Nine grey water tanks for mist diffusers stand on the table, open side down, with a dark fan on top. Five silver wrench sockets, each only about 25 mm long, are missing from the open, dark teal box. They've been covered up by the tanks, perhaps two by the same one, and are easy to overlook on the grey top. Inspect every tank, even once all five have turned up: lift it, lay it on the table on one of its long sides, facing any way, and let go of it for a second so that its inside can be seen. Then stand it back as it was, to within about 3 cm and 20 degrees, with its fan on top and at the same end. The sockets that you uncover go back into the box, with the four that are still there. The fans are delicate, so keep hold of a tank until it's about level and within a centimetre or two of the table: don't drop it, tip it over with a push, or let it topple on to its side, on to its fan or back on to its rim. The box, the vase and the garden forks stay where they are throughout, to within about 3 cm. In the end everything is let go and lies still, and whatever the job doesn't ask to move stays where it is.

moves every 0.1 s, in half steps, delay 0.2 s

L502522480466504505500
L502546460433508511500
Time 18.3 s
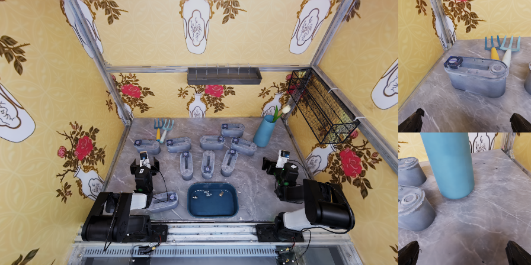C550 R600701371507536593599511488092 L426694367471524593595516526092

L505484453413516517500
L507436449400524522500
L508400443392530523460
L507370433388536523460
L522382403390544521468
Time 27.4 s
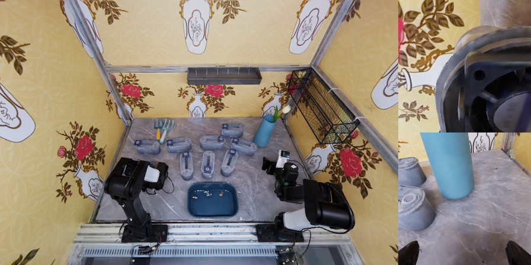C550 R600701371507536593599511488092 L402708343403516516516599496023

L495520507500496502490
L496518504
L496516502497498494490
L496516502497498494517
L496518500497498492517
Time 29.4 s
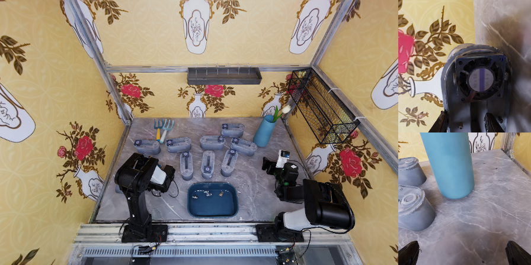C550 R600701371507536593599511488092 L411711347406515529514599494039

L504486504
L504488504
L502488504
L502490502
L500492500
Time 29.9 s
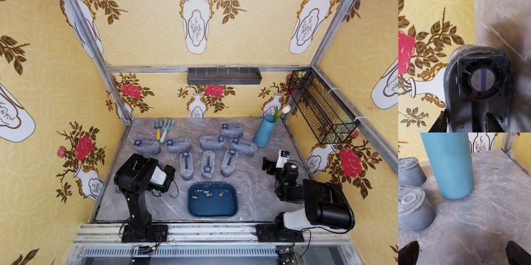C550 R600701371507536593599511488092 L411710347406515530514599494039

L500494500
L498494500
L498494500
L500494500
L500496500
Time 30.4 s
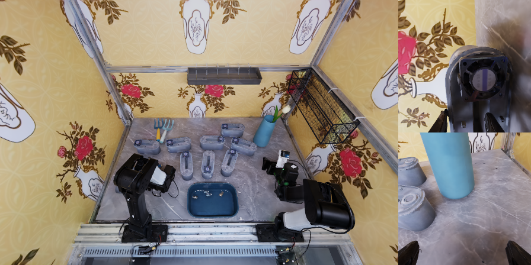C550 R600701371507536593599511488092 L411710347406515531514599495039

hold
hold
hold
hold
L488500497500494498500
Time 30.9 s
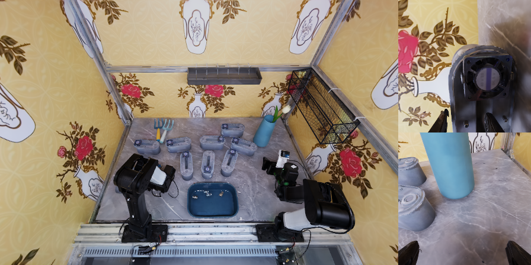C550 R600701371507536593599511488092 L411709347406514530513599495039

L475500490500488498500
L464498484500482498500
L456498478500480498500
L458500480500480498500
L464500480500482498500
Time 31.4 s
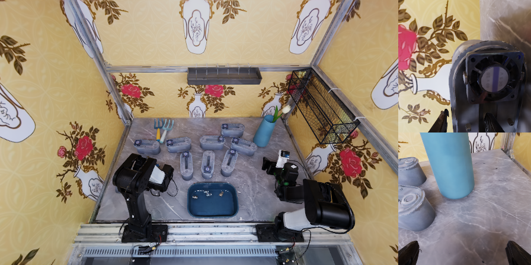C550 R600701371507536593599511488092 L407709345404514524513599496039

L472502485498486500500
L477502488498490500500
L485504491498494498500
L489504493
L493504493496498500461
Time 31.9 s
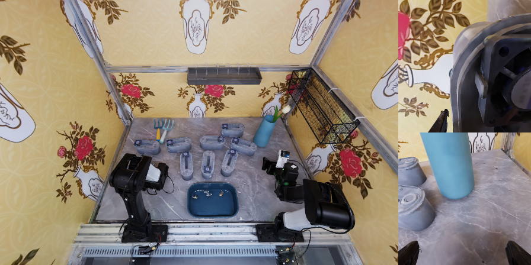C550 R600701371507536593599511488092 L402708343402514516514599499039

L493504493498498500461
L493504491498498498477
L493504491496498498477
L495502494498498500477
L503486486483502496490
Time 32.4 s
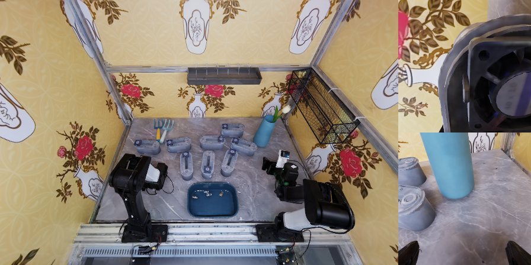C550 R600701371507536593599511488092 L402708343402514515513599498024

L510470477471506491490
L534456462451518475490
L555456452436532460490
L571462447425540451490
L570472441418540448490
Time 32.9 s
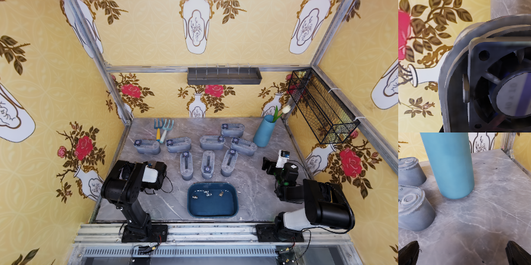C550 R600701371507536593599511488092 L405700340405524520522597486024

L571482445414540446490
L576482452418540444490
L582490456422542442490
L588500453424544441490
L596510452428548439490
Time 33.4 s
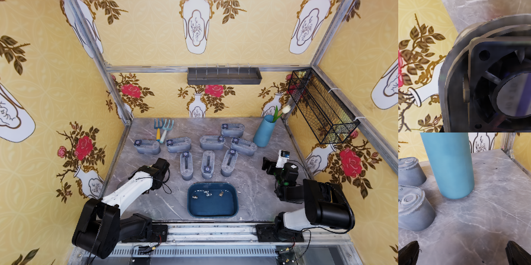C550 R600701371507536593599511488092 L418691334426562527542573447024

L602514452433550434490
L606524455441548430490
L611534461448548423490
L611546463454548422490
L609552467462546421490
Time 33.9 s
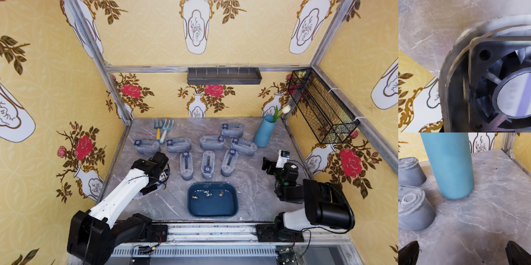C550 R600701371507536593599511488092 L433693328460591515542532415024

L600554472473542430490
L590556473480538440490
L572554481487528455490
L557552490495522468490
L540546496498512478490
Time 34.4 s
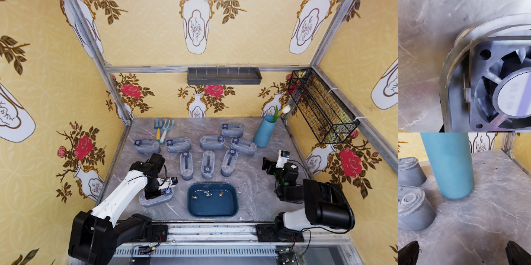C550 R600701371507536593599511488092 L445704322494600502529503404024

L530540497498508484490
L526530495497506486490
L523526492493504489490
L521516492493504489490
L521514490493504489490
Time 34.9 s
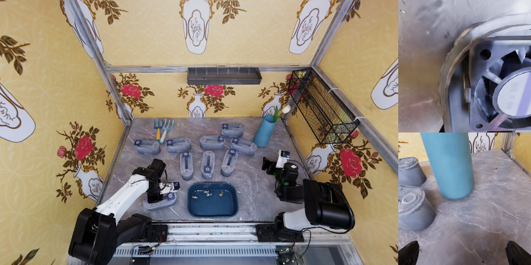C550 R600701371507536593599511488092 L447711322497600502526503403023

L523512488493504489514
L523512488491504489513
L521512488491502489511
L521508486491502489500
L519504486493502491500
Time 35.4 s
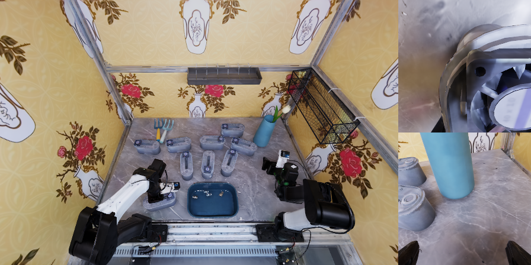C550 R600701371507536593599511488092 L447712322498600502525503403035

L513502489495502492500
L502478482492500497500
L493454473486498501500
L492424477488492503500
L493400489494488505500
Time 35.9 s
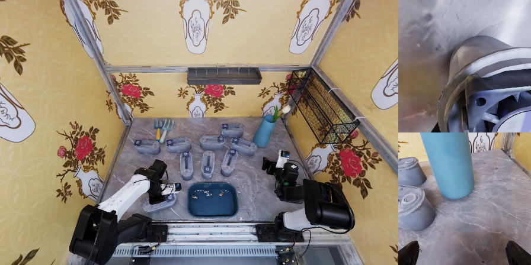C550 R600701371507536593599511488092 L449710319502600496524495403035

L504386516504458504500
L512380537509430505500
L527410572512410503506
L540446596514400503506
L540480600512398503500
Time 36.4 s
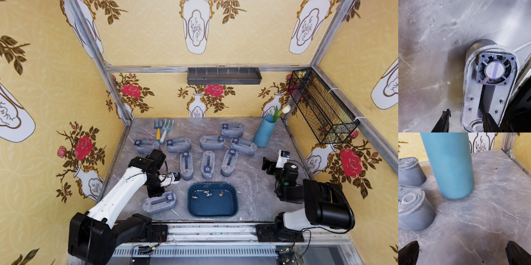C550 R600701371507536593599511488092 L453691325504600501546499411037

L539490603516396502500
L537486607520394500500
L537482609522394498500
L540484615524396496500
L542486616524398496500
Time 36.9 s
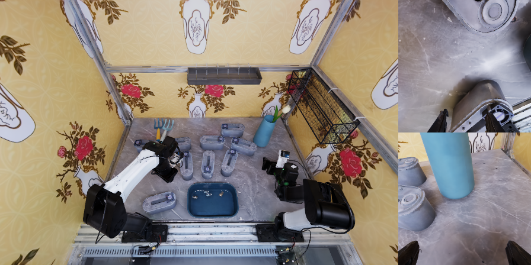C550 R600701371507536593599511488092 L463690341502600503587499451040

L546492622524406496500
L549496628523414494500
L537512607522438496500
L523526584520458500500
L505526550515476505500
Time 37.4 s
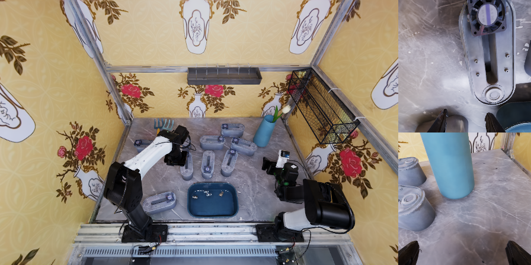C550 R600701371507536593599511488092 L475694361503599511600497502040

L495522531511486507500
L490512525509492507500
L488508519509494507500
L488504519509496507500
L488502517507496507500
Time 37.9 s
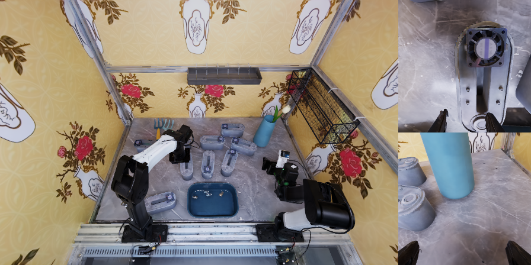C550 R600701371507536593599511488092 L476697363503599512600496507040

L486500518507496507500
L488500517507496507500
L489500515507496507500
L493500513505496506500
L495498509
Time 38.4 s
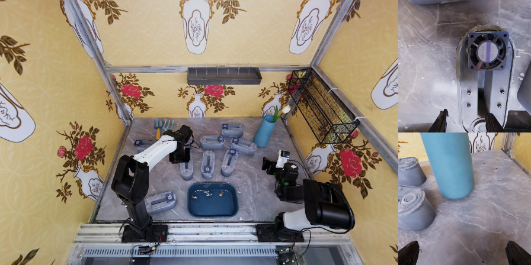C550 R600701371507536593599511488092 L475698364501599514600498508040

L499498506
L502496504
L502494504
L502494504
L502496502
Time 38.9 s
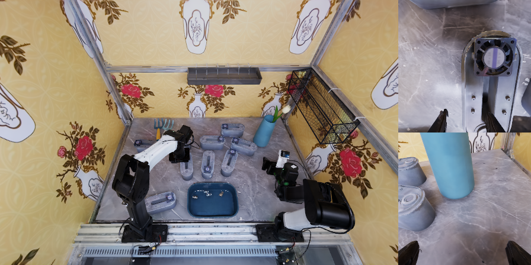C550 R600701371507536593599511488092 L474698365498599515600500509040

hold
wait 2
L511520507504500498500
L522540516506498497500
L518556514
L509566505
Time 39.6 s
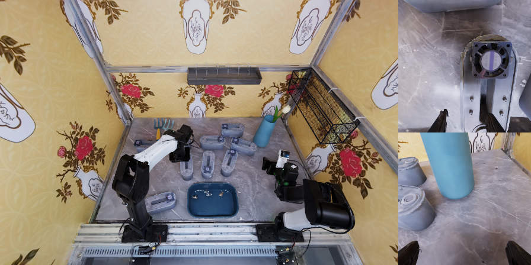C550 R600701371507536593599511488092 L476698367500598518599498510040

L500564498498500500500
L498558500
L496550496498500500500
L495546492496502502500
L497534492
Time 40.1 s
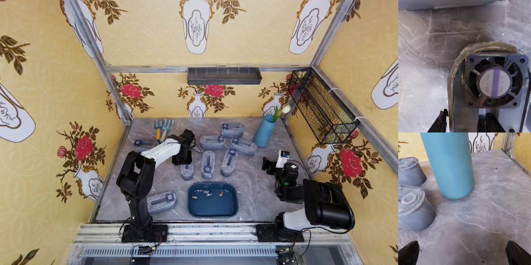C550 R600701371507536593599511488092 L477709368499599517599499510040

L499522492
L497516492498502500460
L497514492498502500460
L495514488496502500477
L495516486496504502478
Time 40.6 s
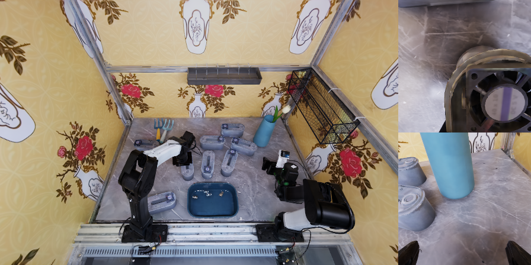C550 R600701371507536593599511488092 L477711368499599517599499511023

L495516488496502502478
L486490477491502507490
L474466466485502512490
L457416470493508527490
L441368478502514538490
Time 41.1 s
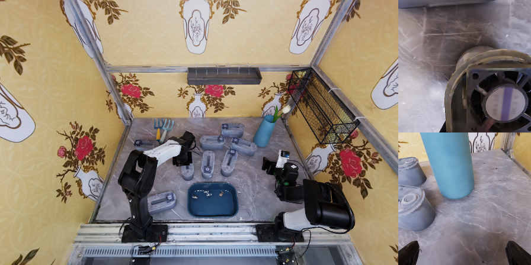C550 R600701371507536593599511488092 L476710366497599514599501511023

L407346497520520556490
L378342504533524571490
L351382495533522585490
L340422492530518594490
L338454486522514598490
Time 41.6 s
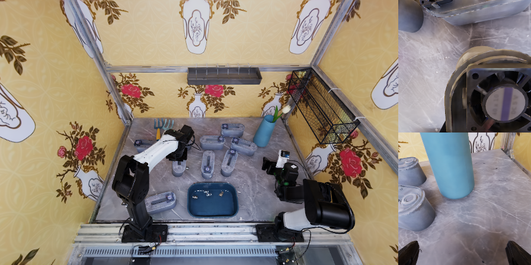C550 R600701371507536593599511488092 L462690367472592527596529503023

L344460490520510598490
L351462499524504596490
L354464503528498596490
L361488500524490594490
L367508497519482593490
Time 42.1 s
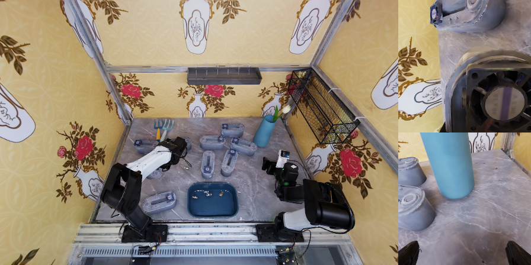C550 R600701371507536593599511488092 L434692361429561535564576497023

L381526496510478581490
L395540493505474570490
L417532494503478552490
L435524496506480538490
L460514498507488525490
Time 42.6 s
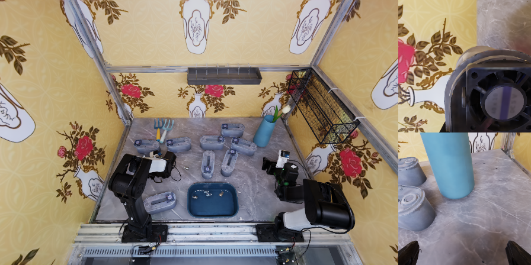C550 R600701371507536593599511488092 L411705356406525523525597497023

L476512500508492517490
L486516499503496508490
L489520493498496504490
L491518493
L491516491
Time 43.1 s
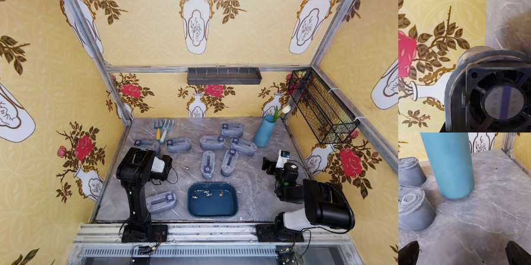C550 R600701371507536593599511488092 L406708357403512519513599500023

L493516493497498494517
L493516493497498492517
L493516493497498492516
L493510495497496494500
L493510495497496494500
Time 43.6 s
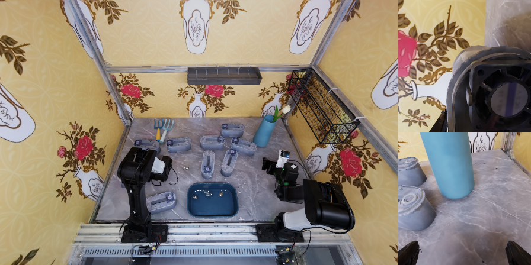C550 R600701371507536593599511488092 L406709356403512519512599500038

L495510494499498494500
L514506499498506496500
L534504503498514496500
L549500505498520496500
L559498508498524496500
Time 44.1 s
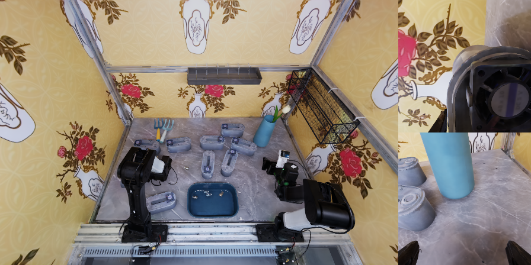C550 R600701371507536593599511488092 L406709356402511519512599500039

L551494509502520496500
L539490508504514496500
L523488506504508498500
L515484505504506500500
L511484505506504499500
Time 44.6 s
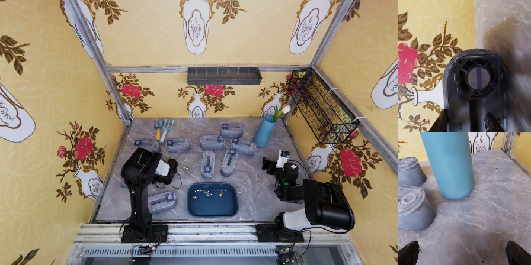C550 R600701371507536593599511488092 L414711357405515529514599495039

L509484505506504499500
L509484505504504502500
L509484505
L509484505
L504486504
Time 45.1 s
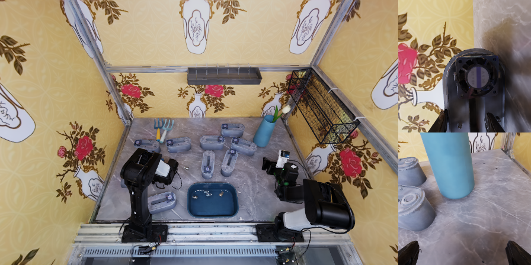C550 R600701371507536593599511488092 L414711357406516530515599496039

L502488502
L500490500
L500492500
L500492500
L500494500
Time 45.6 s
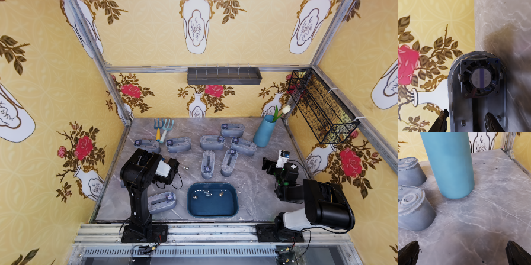C550 R600701371507536593599511488092 L415710357406516531516599496039

L500494502
L500496502
L500496504
hold
hold
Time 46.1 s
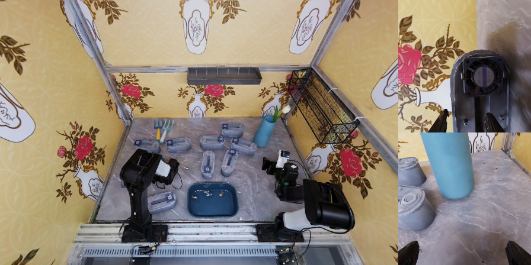C550 R600701371507536593599511488092 L415709357406514531514599496039

hold
L504480500496502498500
L507462493492504499500
L527454493489510489500
L544460494486514477500
L576490494481520450500
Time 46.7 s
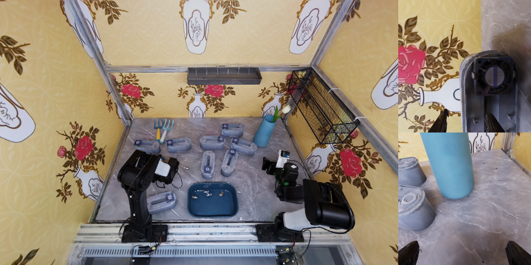C550 R600701371507536593599511488092 L418702357407515534515599497039

L600518492477520428500
L611534489471516414507
L613538487467508409507
L609538485464500407500
L609536483462494405500
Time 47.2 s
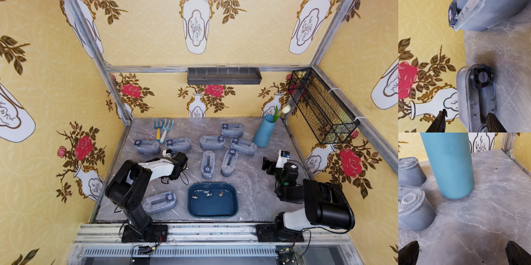C550 R600701371507536593599511488092 L436698360425548545548587488046

L613532481462490405500
L617528482462490403500
L621522484464488405500
L623520488464486405500
L626520493465490413500
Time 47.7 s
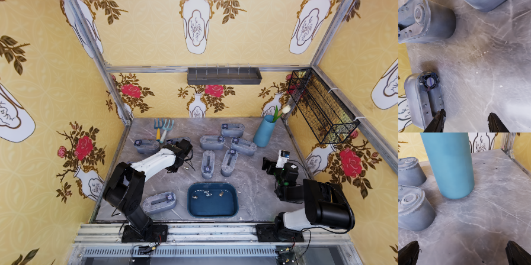C550 R600701371507536593599511488092 L456698362461586533587546482046

L627524499466494419500
L609530503472500441500
L591532505478504458500
L563534504485506475500
L544534502490506485500
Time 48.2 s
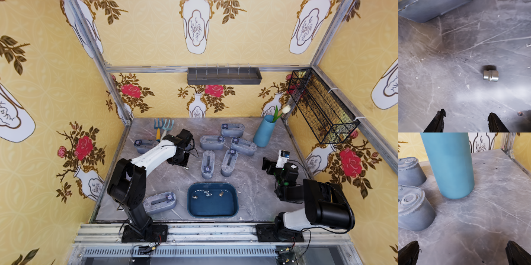C550 R600701371507536593599511488092 L474700363497598519598507483046

L530526501493504489500
L524520500495504490500
L520518500495502490500
L520518500495504490500
L518518498493504491500
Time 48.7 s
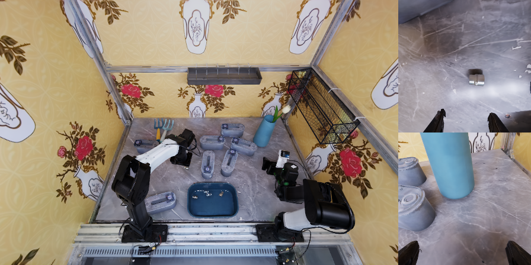C550 R600701371507536593599511488092 L477702364500598518598503482046

L518518496493504493500
L514516497493504495500
L510510497496502496500
L506504499
hold
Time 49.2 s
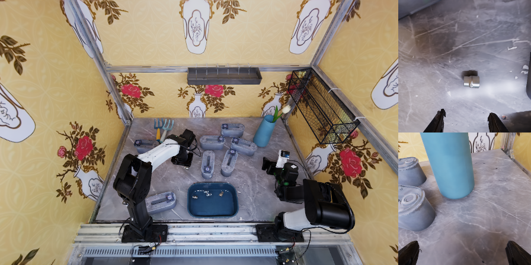C550 R600701371507536593599511488092 L479704364503599515598500481046

hold
hold
hold
L505518510504506498500
L512536517508510497500
L512558515506512497500
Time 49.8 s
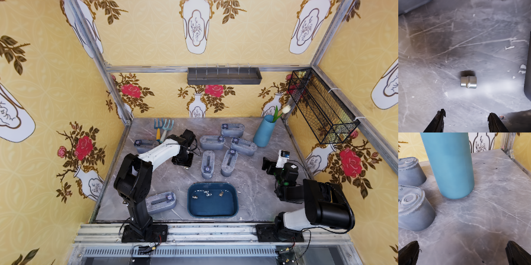C550 R600701371507536593599511488092 L480705364505599516598499480046

L507574507502512500500
L502568502500508500500
L500556502
L500540502
L500534504502502500500
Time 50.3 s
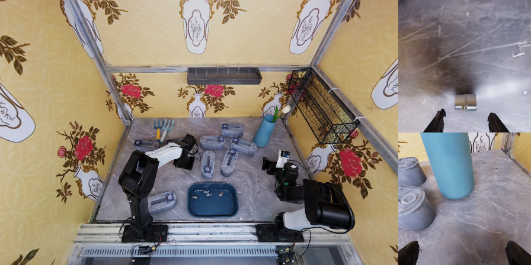C550 R600701371507536593599511488092 L480716365505599515597499476046

L498532498
L495530494498502502500
L493522493
L495514494
L495512494498500502460
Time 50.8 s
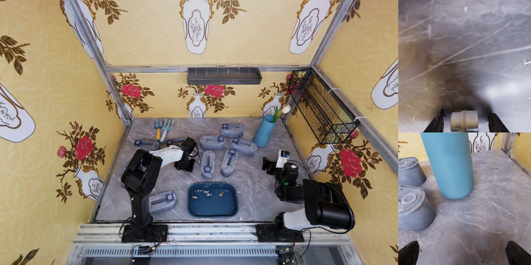C550 R600701371507536593599511488092 L481721365505599516597499475046

L495512494498500502460
L493512493496500502474
L493512491496500502478
L493512491496500502478
L493512491496500502478
